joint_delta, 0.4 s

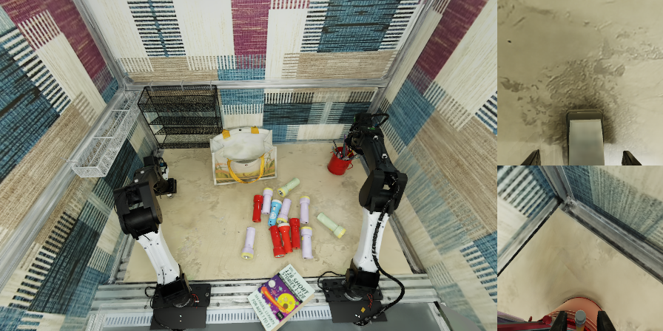R joints -11 133 129 -50 17 38, 564 -468 153, 48 -40 -78, -78 -61 -16, 24. L joints 19 118 84 -39 5 12, 431 440 27, 30 3 -95, 11 -99 0, 62. Camera -117 58 880, 63 -1 -78, -3 -100 -2

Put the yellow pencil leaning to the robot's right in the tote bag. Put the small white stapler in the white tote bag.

R499503491515494495499 L497511483535500489499
